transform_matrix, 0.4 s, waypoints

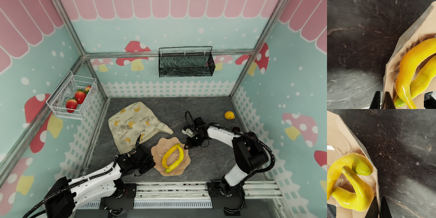R 233 -101 58, -13 56 -82, 36 -74 -56, 4. L 131 109 60, 24 -50 -83, 36 -75 55, 4. Camera -128 43 903, 63 0 -77, -1 -100 -1
right matrix: 0.924 0.359 -0.129 0.233 0.367 -0.743 0.559 -0.101 0.105 -0.564 -0.819 0.058; gripper: 0.004
left matrix: 0.901 0.362 0.241 0.131 0.435 -0.752 -0.495 0.109 0.002 0.551 -0.835 0.060; gripper: 0.004

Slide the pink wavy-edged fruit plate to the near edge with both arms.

right matrix: 0.929 0.351 -0.115 0.227 0.353 -0.755 0.552 -0.096 0.107 -0.554 -0.826 0.056; gripper: 0.000
left matrix: 0.904 0.359 0.230 0.123 0.427 -0.763 -0.486 0.121 0.000 0.538 -0.843 0.057; gripper: 0.000
